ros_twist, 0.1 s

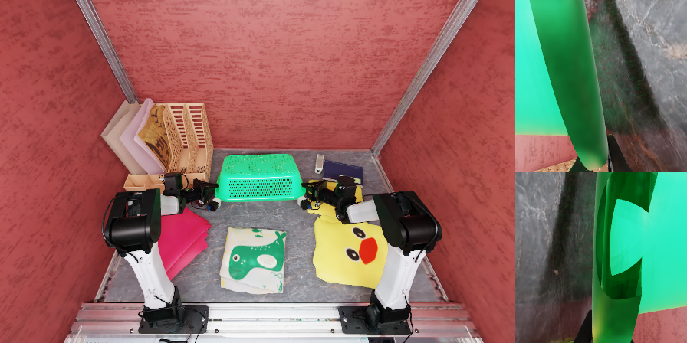R 462 -145 70, 65 69 -33, 36 10 93, 10. L 456 232 65, 58 -72 -38, -37 17 -91, 10. Camera -54 59 797, 63 -1 -77, 0 -100 1

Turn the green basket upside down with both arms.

right_twist: {linear: {x: 0.000, y: 0.000, z: 0.000}, angular: {x: 0.02, y: 0.04, z: -0.01}}
right_gripper: {position: 0.004}
left_twist: {linear: {x: 0.000, y: 0.000, z: 0.000}, angular: {x: 0.00, y: 0.00, z: 0.00}}
left_gripper: {position: 0.004}
